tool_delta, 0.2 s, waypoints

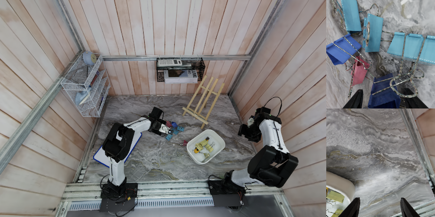R 502 746 380, 7 99 15, 89 0 -46, 60. L 1 845 497, 41 87 29, -41 46 -79, 55. Camera 884, 0 78 63, 100 0 0

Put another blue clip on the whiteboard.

R503502500500499502501 L500500500501501500501
